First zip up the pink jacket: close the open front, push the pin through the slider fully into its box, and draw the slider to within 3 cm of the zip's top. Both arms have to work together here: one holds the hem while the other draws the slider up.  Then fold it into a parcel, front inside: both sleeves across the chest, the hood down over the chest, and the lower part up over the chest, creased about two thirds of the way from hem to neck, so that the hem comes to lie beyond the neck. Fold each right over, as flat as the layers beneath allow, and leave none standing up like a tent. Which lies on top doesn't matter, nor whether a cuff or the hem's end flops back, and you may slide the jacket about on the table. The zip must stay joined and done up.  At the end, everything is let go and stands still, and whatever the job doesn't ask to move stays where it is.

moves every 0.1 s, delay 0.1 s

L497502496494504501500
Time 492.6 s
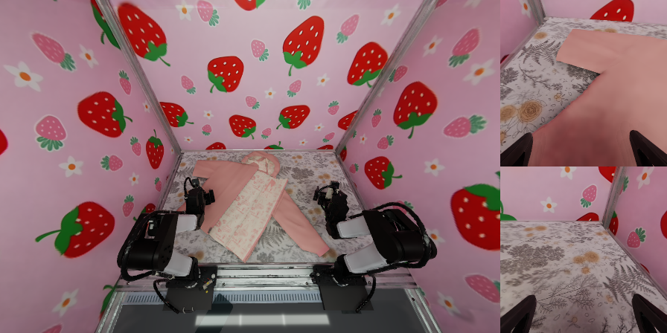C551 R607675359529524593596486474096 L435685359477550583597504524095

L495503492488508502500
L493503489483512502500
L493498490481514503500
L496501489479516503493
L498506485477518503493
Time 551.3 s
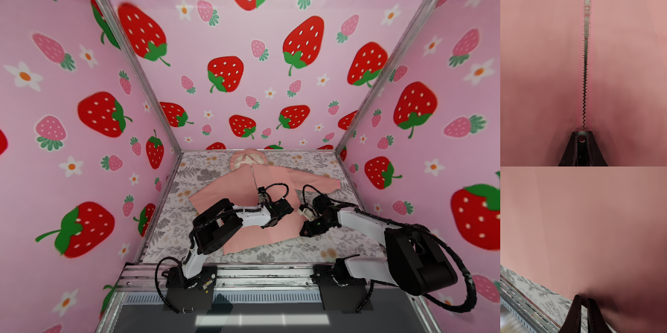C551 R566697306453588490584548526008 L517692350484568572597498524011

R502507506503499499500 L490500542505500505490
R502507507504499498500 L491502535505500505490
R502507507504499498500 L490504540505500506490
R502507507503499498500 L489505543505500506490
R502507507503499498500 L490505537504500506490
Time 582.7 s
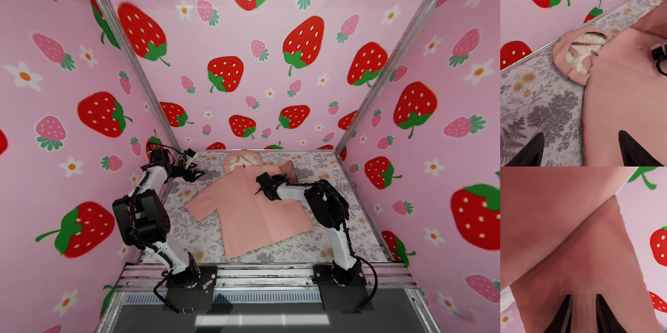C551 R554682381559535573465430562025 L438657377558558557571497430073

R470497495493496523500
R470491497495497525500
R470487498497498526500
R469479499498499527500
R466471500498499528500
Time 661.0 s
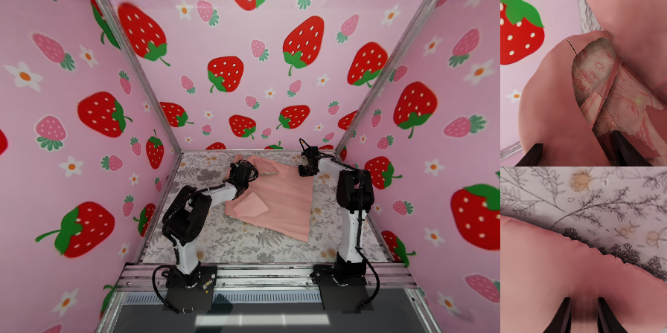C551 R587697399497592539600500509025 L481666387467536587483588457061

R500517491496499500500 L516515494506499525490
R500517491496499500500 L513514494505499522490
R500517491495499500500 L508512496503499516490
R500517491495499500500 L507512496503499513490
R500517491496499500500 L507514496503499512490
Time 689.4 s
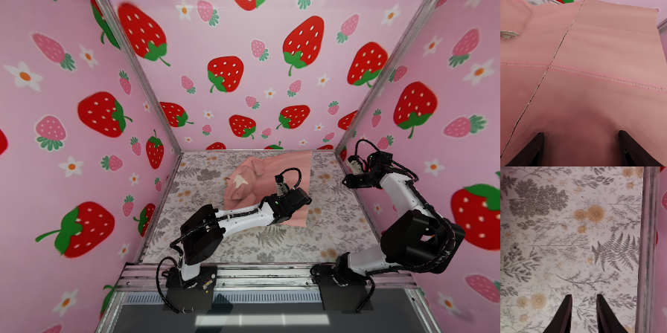C551 R623660359495588548600501510026 L545658345533560573587451502073

L489475499490505472490
L489476499490505472490
L489478499490506471490
L488478499490506471490
L487479499490506471490
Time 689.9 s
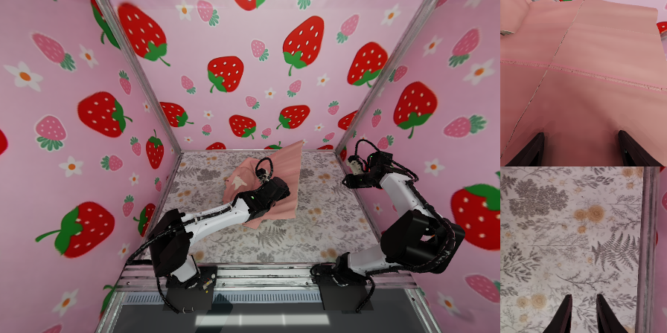C551 R623660359495588548600501510026 L534649346547555569571430508073

L487479498490507471490
R486502494501495501500 L489482498491507473490
R472504488503491502500 L492485497492508475490
R463506483504488503500 L495487497493508478490
R454503481506485504500 L495488497494508478490
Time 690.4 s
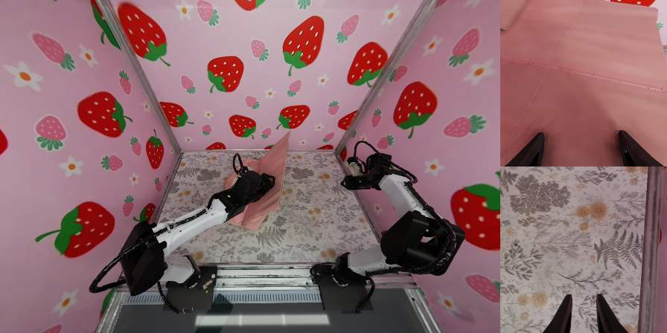C551 R619663355492588546599502513026 L523643348559546566549414515073

R452499484508483503500 L493489497494508478490
R454500486508484503500 L493489497494508479490
R454503485508483504495 L492489497494508479490
R454504485508483504495 L491489497494508479490
R456504485507484504495 L491491496495509480490
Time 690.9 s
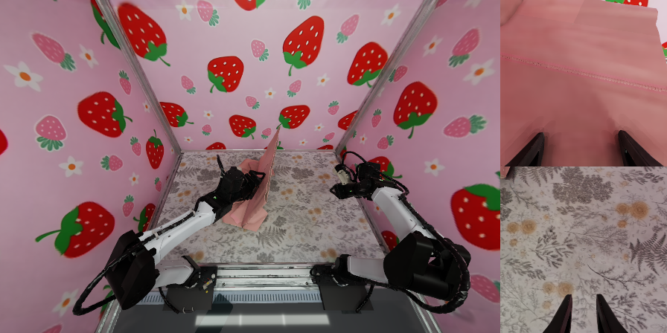C551 R601665347479585549594505533023 L513640350567535565528406521073

R454503484508484504494 L490491496495509479490
R454503484508484504494 L490492496495509479490
R455503484507484504500 L491492496495509479490
R455503484507484505495 L490493496495510479490
R455504484507485505495 L489493495495510479490
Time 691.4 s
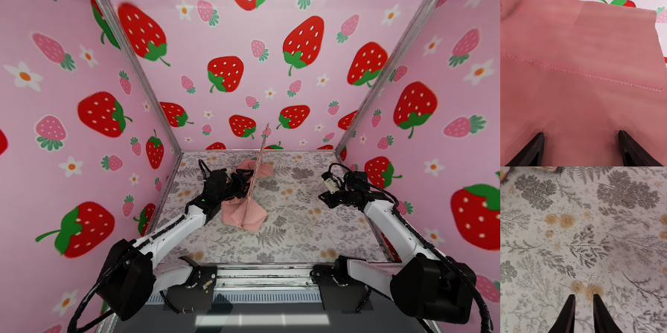C551 R585667341467581549586505550018 L503639352572524565508404527073

R457505483507485505500 L489494494496510480490
R456504483507486506494 L497494492497511485490
R456504484507486506494 L506493491499511490490
R457504484506487506500 L511493490500511493490
R457504483506487506500 L511494491501510495490
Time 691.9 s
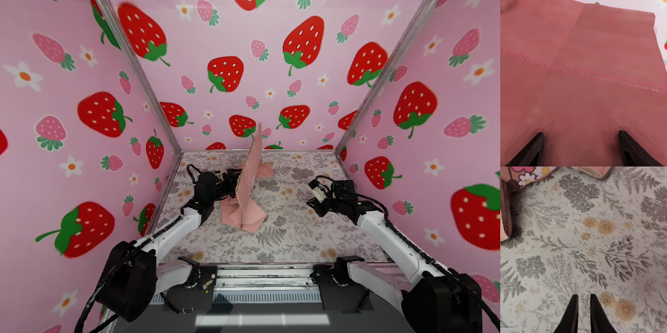C551 R570670334456577546575504565014 L499639352575518564496405531073

R457503483506487506500 L510494492502509496490
R458503484506487506500 L510494493502509496490
R458503485507488506494 L509495494503508497490
R460504486507489506494 L507495496503506497490
R462504486507490506500 L505496498503504498490
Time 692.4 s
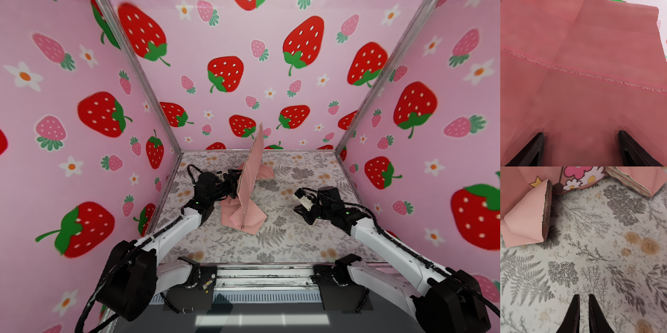C551 R554673326444573539561505579008 L501639351579516559495405532073

R474500493506494505500 L503496499502503499490
R479499496506495504500 L501496500
R481500497505496503500 L500496501
R481503494504495503500 L499497502
R483505494503496502500 L499497502
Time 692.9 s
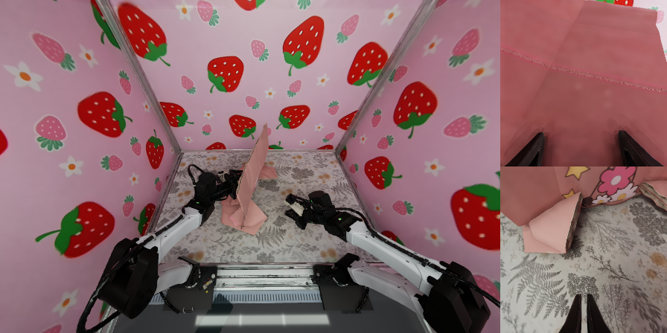C551 R544673322437569536552503585008 L502638350581515557495405532073

R487504496503497502500 L499497502
R488503497503498502500 L499497502
R490503497503498502500 L499497502
R490504496503498502500 L499497502
R490504496502498502500 L500497502
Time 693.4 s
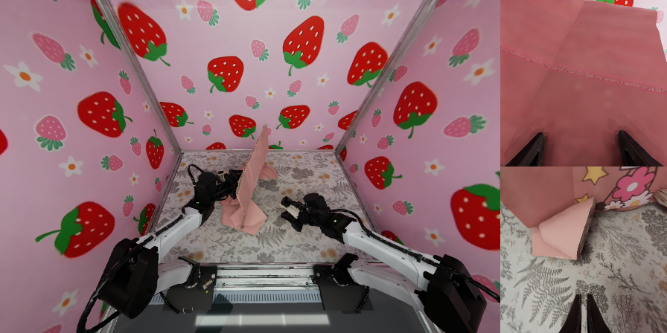C551 R540674321435568535548502588008 L501638350581514557495405532073

R491504496502498502500 L500497502
R494502498 L500497502
R496502499 L500498502
R498502499
R498502498
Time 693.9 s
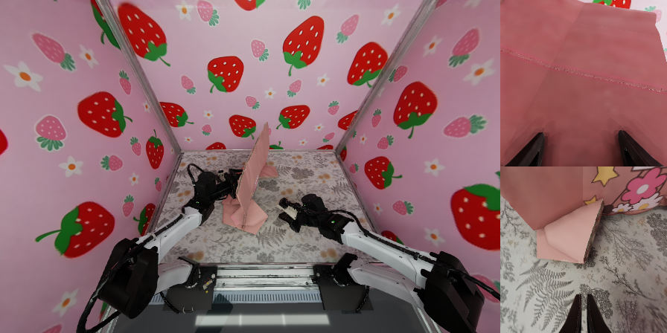C551 R538674320434567534547501588008 L502637350581514557495405530073

R498503498
R498503498
R499502499
hold
R499498501
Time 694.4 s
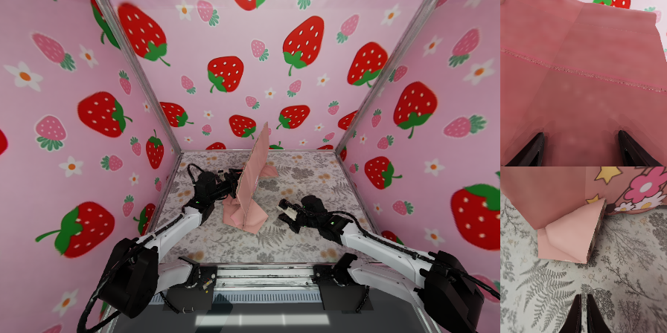C551 R538675320433566534547501588007 L501637351581514557495405530073

hold
hold
hold
hold
R486504501
R472507503
